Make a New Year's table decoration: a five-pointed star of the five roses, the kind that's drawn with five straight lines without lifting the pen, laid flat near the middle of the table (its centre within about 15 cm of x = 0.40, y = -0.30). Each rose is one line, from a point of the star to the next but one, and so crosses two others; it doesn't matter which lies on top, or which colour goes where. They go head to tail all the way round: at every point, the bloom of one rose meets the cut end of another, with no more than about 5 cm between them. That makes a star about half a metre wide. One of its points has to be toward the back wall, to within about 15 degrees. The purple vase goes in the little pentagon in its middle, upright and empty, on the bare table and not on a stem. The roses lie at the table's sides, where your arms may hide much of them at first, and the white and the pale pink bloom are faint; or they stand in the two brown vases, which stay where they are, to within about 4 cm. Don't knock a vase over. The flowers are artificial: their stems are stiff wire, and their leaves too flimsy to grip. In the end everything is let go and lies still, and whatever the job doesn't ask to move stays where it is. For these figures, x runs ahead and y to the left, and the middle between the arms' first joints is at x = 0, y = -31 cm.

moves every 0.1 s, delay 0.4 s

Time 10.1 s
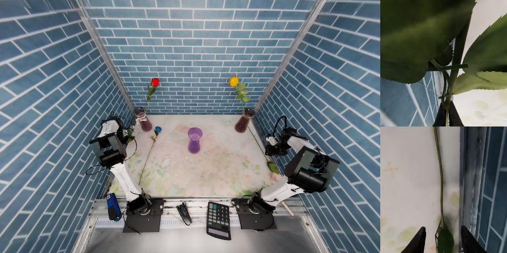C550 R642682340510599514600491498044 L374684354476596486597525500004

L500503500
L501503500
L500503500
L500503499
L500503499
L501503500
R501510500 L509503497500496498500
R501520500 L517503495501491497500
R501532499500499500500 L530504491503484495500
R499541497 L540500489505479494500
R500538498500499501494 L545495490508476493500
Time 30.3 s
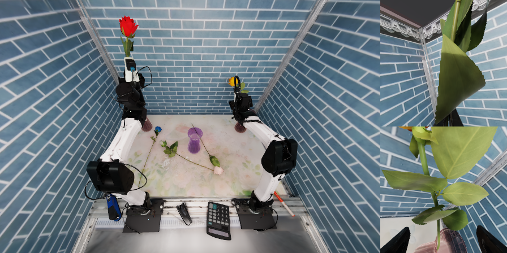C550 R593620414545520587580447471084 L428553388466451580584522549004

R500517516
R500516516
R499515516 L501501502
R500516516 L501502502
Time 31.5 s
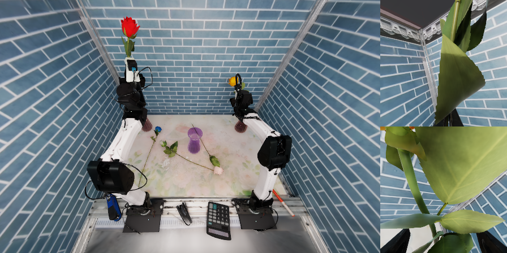C550 R595620421544519588580447471084 L428553388466450580583524550004

R500496500
R500496500
R500497499
R500498499
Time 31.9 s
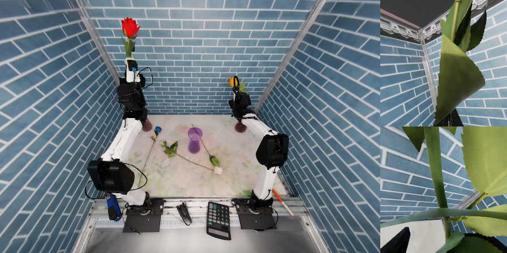C550 R595625423543522588580446474084 L428554389466450580583524550004

R500498499
hold
hold
R502498499500500501460 L504510500496502497500
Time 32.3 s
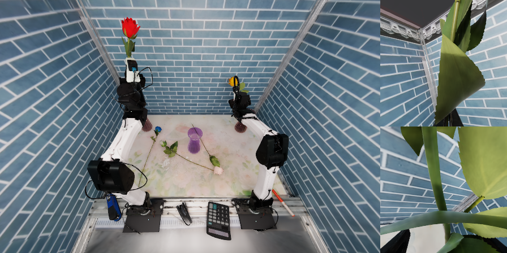C550 R595624423543521588580447473084 L428554389466450580583524550004

R503497498500500501460 L508521499492503495500
R503497498500500500460 L514534499487505493500
R502497498500500500461 L516537494485506491500
R501497498500500500471 L515532487486506490500
R500498498500500500492 L514528484487505490500
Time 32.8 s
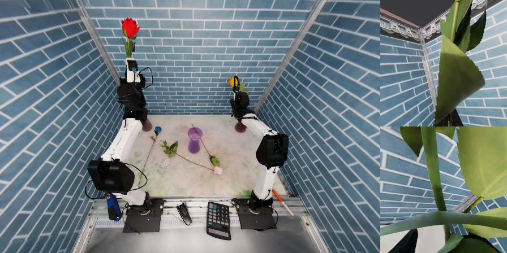C550 R595624423543521588581447473044 L429557390466453582584524548004

R500498498 L514530485486505490500
R500498498 L514534487485505490500
R500498498 L514538489484505490500
R500498498 L514539490483505490500
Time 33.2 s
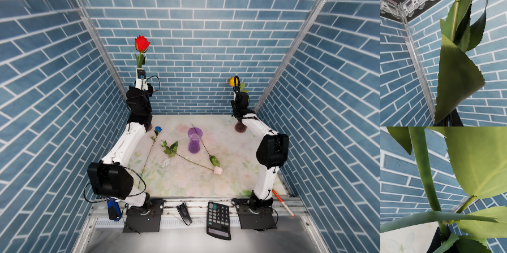C550 R595624423543521588580447473004 L436572391469472591589526538004

R498488496502499500500 L515538489483505491500
R496478494503499500500 L515538488484505491500
R494467485508497501500 L513535488485505491500
R493457477513495501500 L512531488486504492500
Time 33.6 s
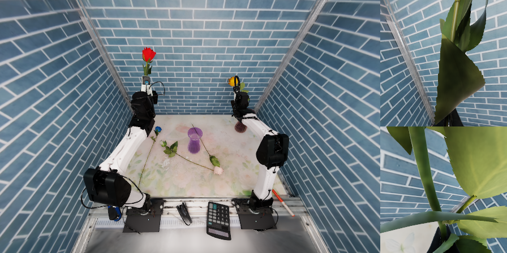C550 R595624423543521588580447473004 L442585389473490596593524528004

R495457474515495501500 L510523489489504493500
R495457471518495501500 L513524489488505492500
R495462470520494501500 L515528489487505492500
R495475478515495501500 L512521490490504493500
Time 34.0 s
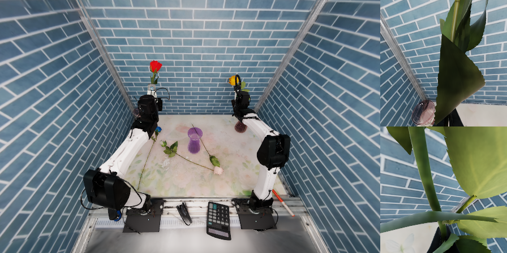C550 R595619420542518589581449472004 L446598388477510597595522520004

R495474477516494501500 L513524490489505493500
R495472474517494501500 L515529491487505492500
R495472466518494500500 L518537492485506491500
R494465463519494501500 L520543493483507491500
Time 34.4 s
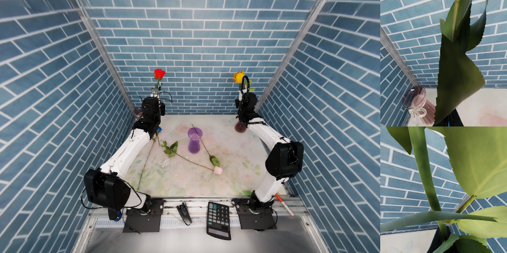C550 R595609410538505592584455468004 L451608387482524595597519514004

R492455468517495500500 L519543495483506492500
R489451475512496500500 L517541495483506493500
R487453481508497500500 L516535494485505493500
R485456485504498499500 L515529494487505493500
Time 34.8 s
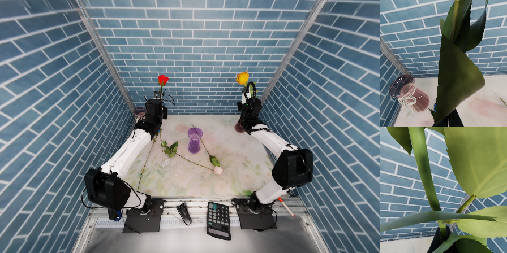C550 R594605403534495594586460467004 L455615385488535593599514508004

R484457486 L515526495489505493500
R486459485 L515525496489505493500
R492475490497501498500 L511516497492503494500
R492478490496501498500 L511517496491503495500
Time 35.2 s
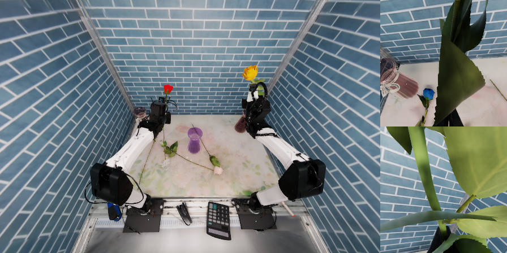C550 R592588394531482594587466465004 L460630384495552585600509500004

R492479491495502498500 L512517496491504494500
R488471490495501498500 L514520497490504494500
R491479492496501498500 L511512498493503495500
R492481491495501498500 L512512498493503494500
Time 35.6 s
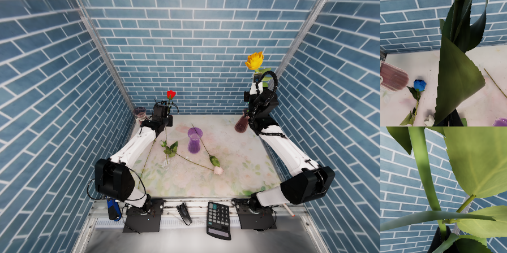C550 R589574389530479593588468465004 L463638383501561579600504496004

R492486491493502498500 L513512498493504494500
R490478489494501498500 L514515499492504493500
R490479481495501498500 L517524499488505493500
R491488477493502497500 L519529498486506492500
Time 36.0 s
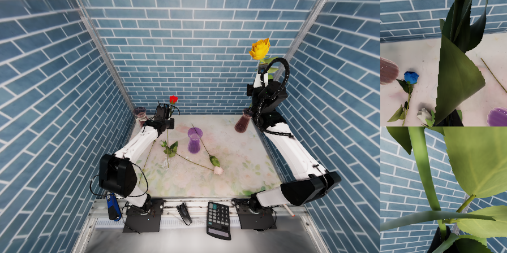C550 R587563385530478593588469464004 L465646382505569572600500493004

R491499474491502496500 L521532497484506491500
R493497469493502497500 L521533495483506491500
R498497476495502497500 L522533494483507490500
R500499487497502498500 L523532494483507490500
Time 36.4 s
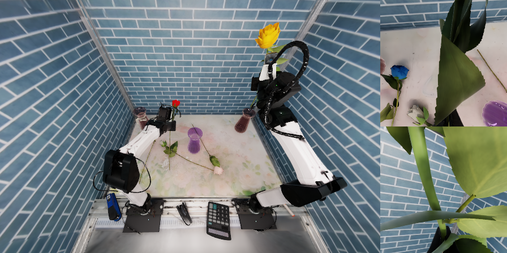C550 R584552378530478593588470465004 L469655382512576564599494489004

R500505499496502498500 L525532493482507490500
R497510506495501497500 L525530493482507491500
R496510507495501497500 L519519493487505493500
R495508507496501497500 L517516491488504494500
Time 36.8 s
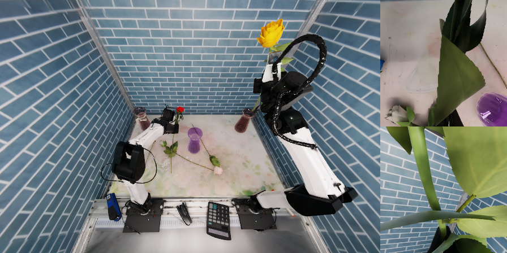C550 R583548368530480593588468465004 L475669381521585548598484485004

R496506506497501498500 L515513491490504494500
R496506506 L515513494491503495500
R498505504 L513514493491503495500
R499502502 L510511493493502496500
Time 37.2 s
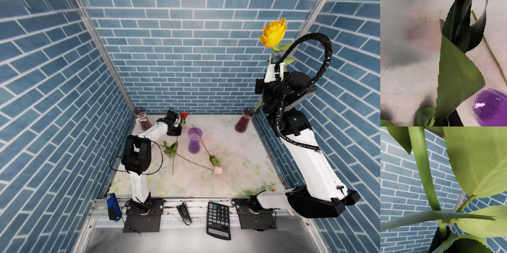C550 R583549368531482593587466465004 L480679379528590535596476483004

L508507495494502497500
L506505496496501497500
L506506497496501497500
L506506496496501497500
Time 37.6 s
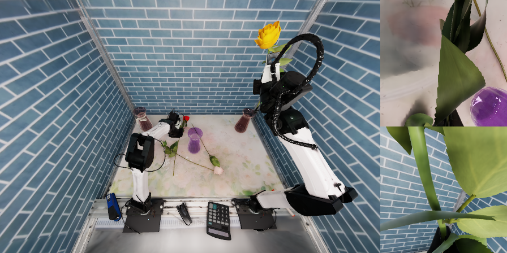C550 R582551370531483594587464465004 L484685379532591528594472482004

L506507497497501498500
L506507497497501498500
L505504497498501498500
L504502497498500498500
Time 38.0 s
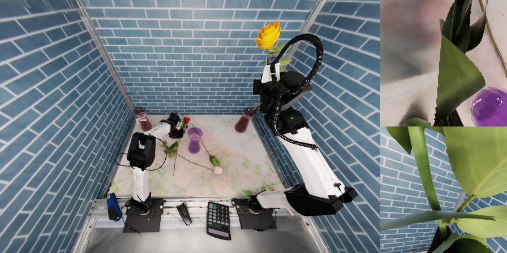C550 R582551370531483594587464465004 L484687378533591525594471482004

L503501497498500498500
L503501496497500498500
L503502495497500498500
L502502495497500498500
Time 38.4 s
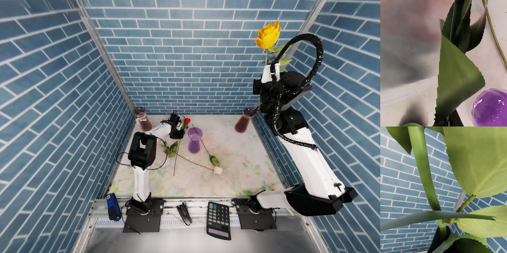C550 R582551370531483594587464465004 L485688378533591525594471482004

L502502495497500499500
L501502496
L500502496
L500501497
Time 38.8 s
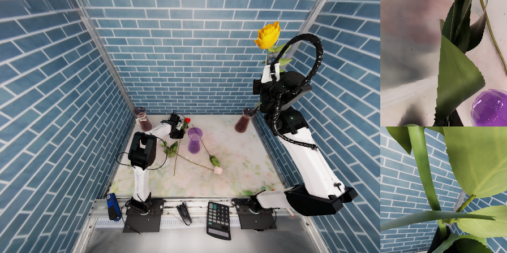C550 R582551370531483594587464465004 L485688378534591525594470482004

hold
hold
hold
L500498502
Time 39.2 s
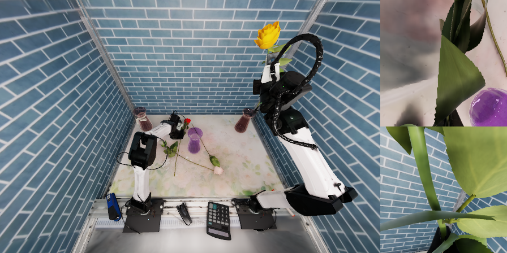C550 R582551370531483594587464465004 L486689378535591523593469483004

L500498502
L500498502
L500498502
L500498502
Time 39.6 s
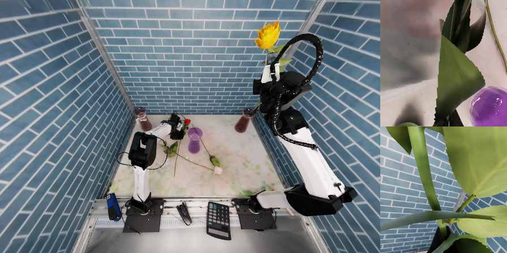C550 R582551370531483594587464465004 L486689377535591522593469483004

L500498502
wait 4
R495508498497496499500 L501509504499501500500
R490516495494493497500 L502517508498502501500
R483529491489488495500 L502524508498502501500
R479538486484485493500 L501526505498503501500
R478541483483483491500 L501522502
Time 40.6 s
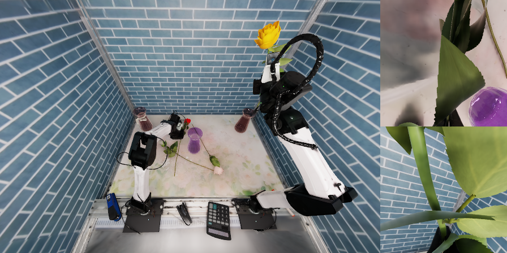C550 R582551370531483594587465465004 L486688378535591523593469483004

R477544483482482490500 L501516504
R476548484482482488500 L501509504503502499500
R474551486482483487500 L501505503502502499500
R473552485482483485500 L500505500
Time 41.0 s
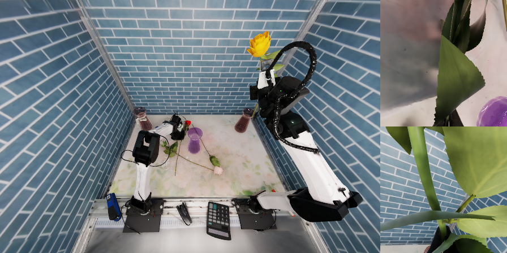C550 R577558367519491598588457479004 L486697379533592518594469484004

R474550484483483484500 L500505498
R476548483485484484500 L499505498500502500515
R478547482486484484500 L499505498500502500515
R478547481487484483500 L499506498500502500517
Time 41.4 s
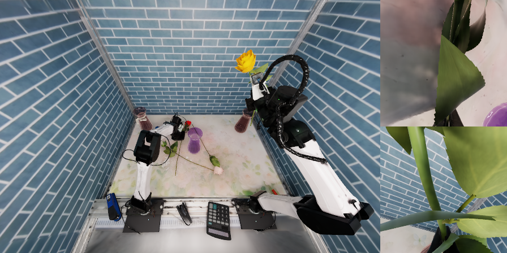C550 R571569363504503600586449498004 L487698380534592520594469483004

R479547481488484483500 L499506497500501501508
R478547481488484483500 L497495497
R479546481489485483500 L493484497
R479545481489485483500 L490472497
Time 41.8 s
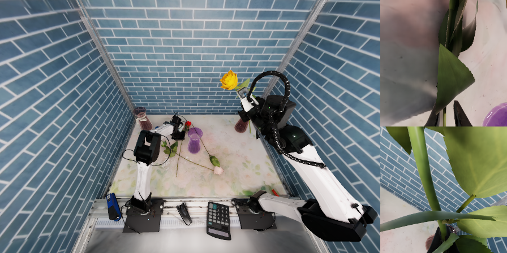C550 R562584359488519597575438521004 L487698381535591521593469481022

R480546481489485483500 L489460497
R481546480490485483500 L482456495
R482546480490485483500 L477455493504498501500
R482546479490485483500 L470462485506498502500
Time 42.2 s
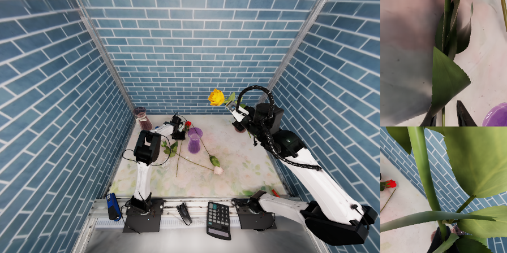C550 R554596355477532592561431539004 L487697380535592519593468480026

R483545480490485483500 L466472479507498503500
R483547480489485482500 L464481477507498504500
R483550481489485482500 L463485482509498505500
R482553481488485481500 L462483485511497505519
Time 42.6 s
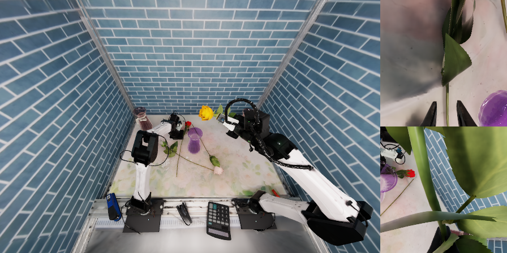C550 R547609350469543585544428553004 L482691377534592518593469481026

R483555481488485481500 L462481487512497505519
R484553481488485481500 L462478488512498505510
R485553480488486481500 L463478489512498506500
R486553480489486481500 L463480487512498506500
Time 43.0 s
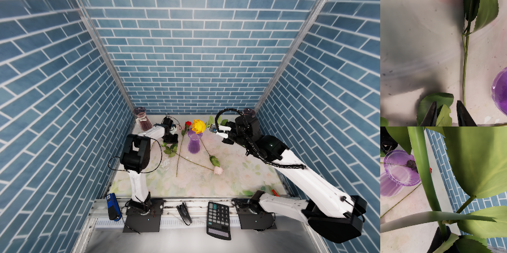C550 R541618346465553577528427562004 L472691367531593518594472483030

R486553479489486481500 L463482485511498507500
R488553480489486481500 L462483484511498507500
R488552480489485480500 L461483485511498507500
R488553480488485480500 L461484484511498507500
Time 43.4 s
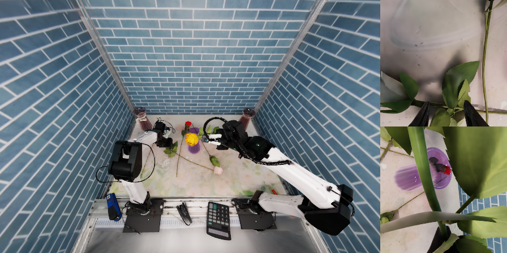C550 R533630342463564567507430571004 L461690360528593525596476483044

R488553479488485480500 L461486484511498508500
R488551480488485479500 L462487483511498508500
R488546481489485480500 L462488483510498508500
R486542483490484480500 L462487483510498508500
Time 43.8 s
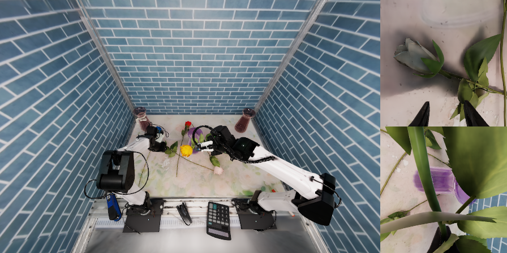C550 R525645338465576555484437576004 L449688351523592531597482484044

R486539485490484480500 L462487484510499508500
R486538485489484479500 L462488483510499508500
R488539486489485479500 L464488483509500508500
R497529487491488483500 L476489489508501506500
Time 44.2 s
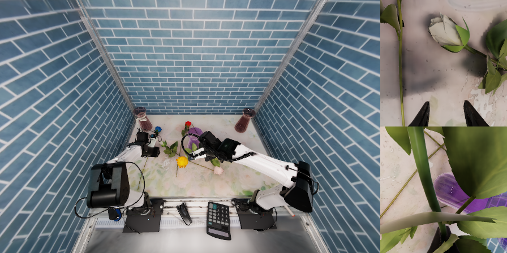C550 R517660334473586543463450578004 L438687343517591537598487486044

R503526487492490484500 L483489493507502505500
R506523487492491485500 L487490495506502503500
R504523489492491486500 L487490495506500503500
R506524488492492486500 L488490496506500503500
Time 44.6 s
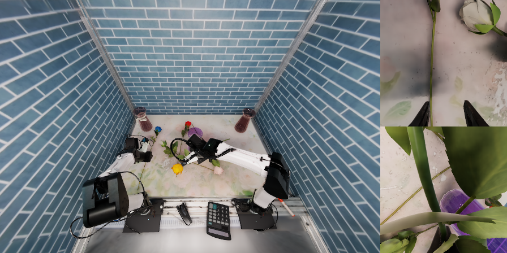C550 R508671332480592534446461575004 L426687336510590543599494489044

R510522488493494487500 L494490499505501502500
R512517488494495489500 L496491502505501501500
R512515489495496490500 L498491504504500501500
R513514490495496491500 L498491503504500501500
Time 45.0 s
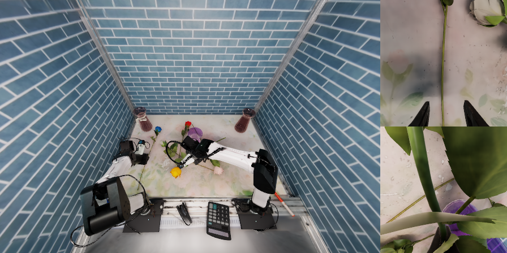C550 R505675332484594530440467573004 L423686334508589545599497488044

R512516491495496491500 L498491503504499501500
R512516492495497491500 L498492503504499501500
R511515492495497491500 L498493503504499501500
R512512492496497492500 L499495502
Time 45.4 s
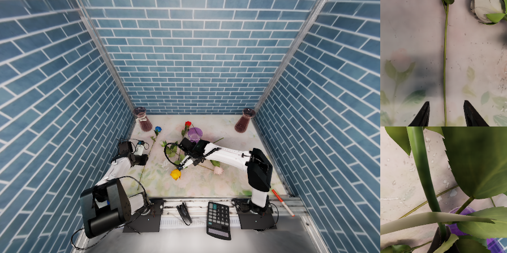C550 R504680331487595528436471571004 L422686333508589545599497487044

R511508492496497493500 L499498501
R512505492496497493500
R513506492496498493500
R513506492496498493500
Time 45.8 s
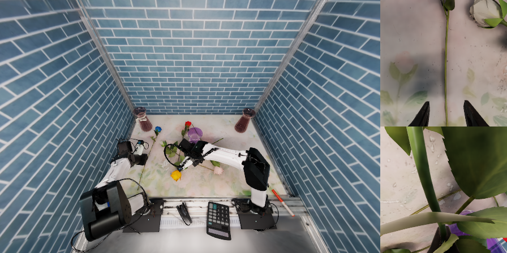C550 R504683331489596526435473571004 L422684334507587548599499487044

R513506492496498493500
R513506492496498493500
R511505493497499494500
R508503495497499496500
R505501497
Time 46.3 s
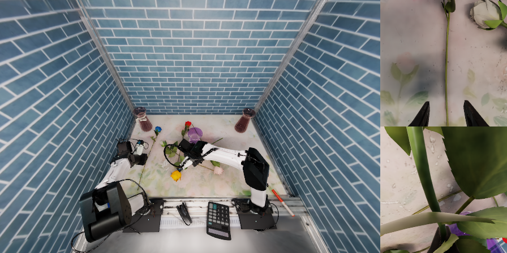C550 R504683331490596526434474570004 L422684334507587549599499487044

R502500498
hold
hold
hold
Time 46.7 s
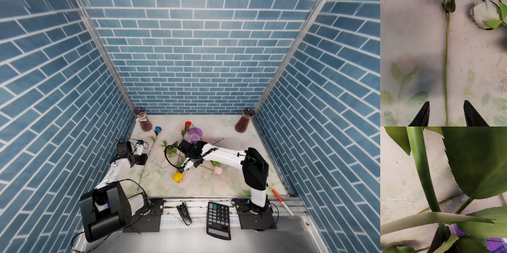C550 R507684329494597524432479570004 L422684334507587549599499487044

hold
R499508502502501503500 L501509500
R499517504504501505500 L501519500
R500524504504502505500 L501529500499500500500
R500523504504501504500 L500535501
R496516506504501505500 L499532504500500500495
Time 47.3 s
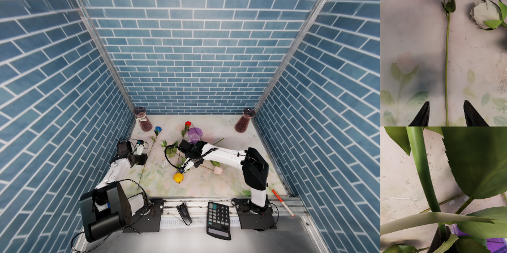C550 R507684329494597523432479570004 L422684334507587549599499488044

R495514506504501504500 L498526506501500501495
R498511504503501502500 L497519508502500501488
R500509503 L497517507502500502491
R502507502 L499513504501500501495
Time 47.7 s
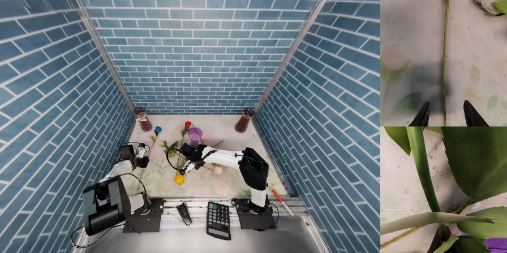C550 R508691328492597524432477570004 L423693332508588547599498488043

R503506502 L501513498
R504506501501501500514 L502512494496500499500
R505506501501501500514 L503513492494500499500
R504505501501501499509 L503513491494500499500
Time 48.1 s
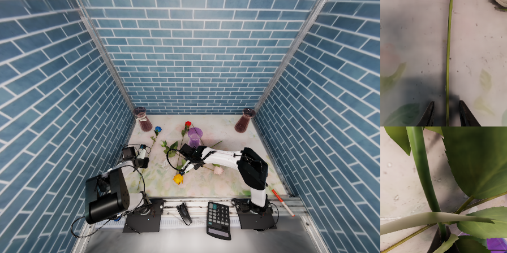C550 R506692330489596526433474569004 L421698335506585552599500488031

R501501502 L503513491494500499500
R499499502 L503513490494500499500
L503513489493500499500
R500500501500501501508 L502512488493500499500
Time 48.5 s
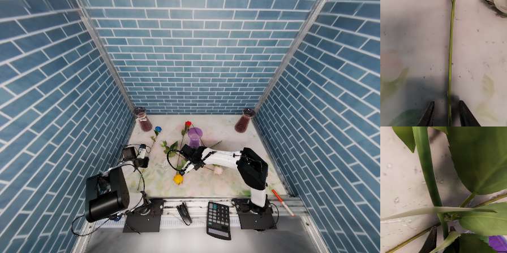C550 R507694329490596526433474569017 L421698336506584553599500488031

R500500500500501500509 L502512487493500499500
R500500500500501500505 L502512487493500499500
L503511488493500499500
L503511488493500499500
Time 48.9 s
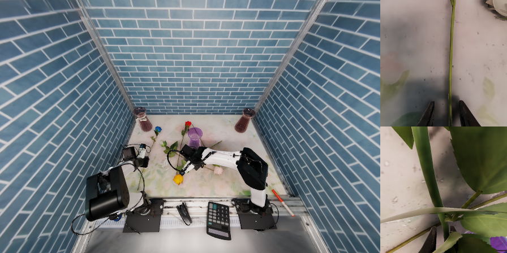C550 R507694330490596527433473569021 L421698337506584554599500488031

L503511488493500499500
R502489498 L502511488493499499475
R504478496 L502511488493499499475
R505466495 L503511487493500499489
